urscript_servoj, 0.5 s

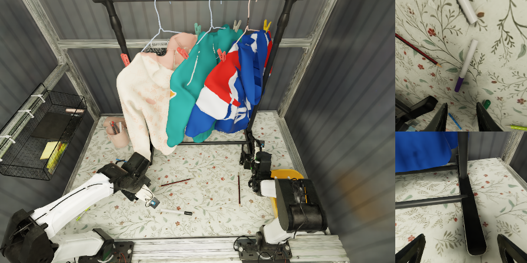R joints -2 88 24 39 4 5, 390 -323 84, 90 -8 -43, -12 -99 -5, 92. L joints -34 72 50 -54 -3 98, 214 178 101, 23 -8 -97, -73 64 -23, 33. Camera -125 -58 889, 64 0 -77, -2 -100 -1
servoj([-0.0369, 1.5403, 0.4145, 0.6811, 0.0674, 0.0798]) # right
rq_move(0) # right
servoj([-0.5864, 1.2549, 0.8804, -0.9464, -0.0604, 1.7102]) # left
rq_move(162) # left

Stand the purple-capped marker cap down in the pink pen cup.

servoj([-0.7047, 1.3810, 0.9384, -1.0221, -0.1216, 1.7871]) # left
rq_move(160) # left
